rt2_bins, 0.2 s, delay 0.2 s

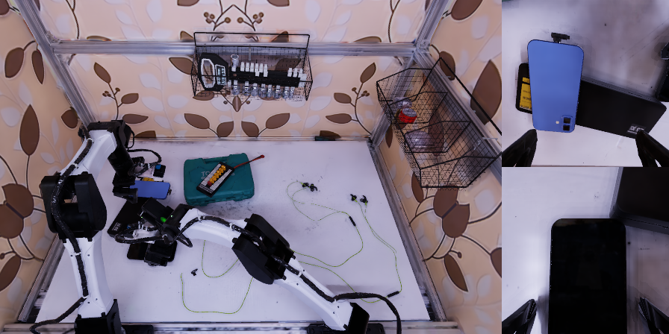R 255 246 18, 3 50 -87, 100 -6 0, 92. L 424 320 110, -1 -7 -100, -100 -4 1, 92. Camera -145 -45 895, 64 -1 -77, -1 -100 1

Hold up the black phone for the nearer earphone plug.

0 128 128 128 129 128 128 111 128 128 128 128 128 128 0
